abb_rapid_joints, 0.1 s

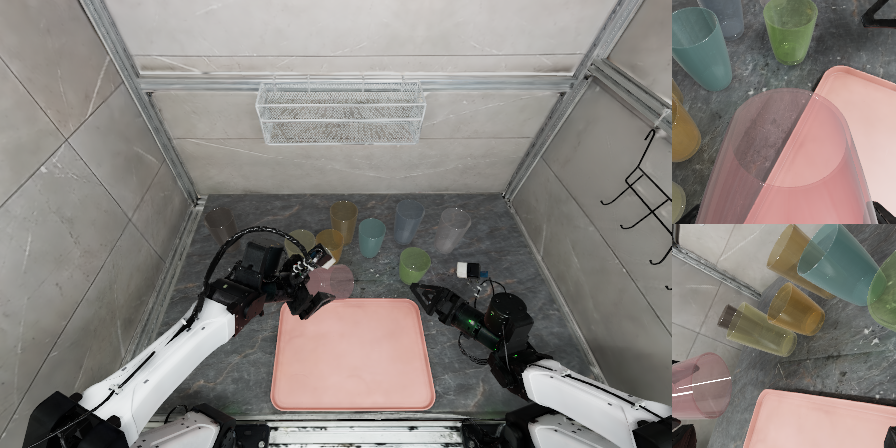R joints 16 65 9 41 -28 50, 284 -141 154, 70 69 -22, 25 -51 -82, 92. L joints -23 71 47 -20 29 28, 286 96 186, 38 -69 -61, -88 -47 -2, 75. Camera -46 64 800, 64 0 -77, 0 -100 0
T_ROB_R: MoveAbsJ [16.1,64.6,9.5,41.4,-27.6,50.5], vmax, fine, tool0;
T_ROB_R: g_MoveTo 92.4;
T_ROB_L: MoveAbsJ [-23.1,71.3,46.9,-20.2,28.8,28.3], vmax, fine, tool0;
T_ROB_L: g_MoveTo 74.5;

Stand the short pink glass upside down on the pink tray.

T_ROB_R: MoveAbsJ [11.0,67.0,8.6,39.5,-31.0,31.2], vmax, fine, tool0;
T_ROB_L: MoveAbsJ [-28.0,70.0,50.1,-40.1,19.0,29.7], vmax, fine, tool0;
T_ROB_L: g_MoveTo 33.0;
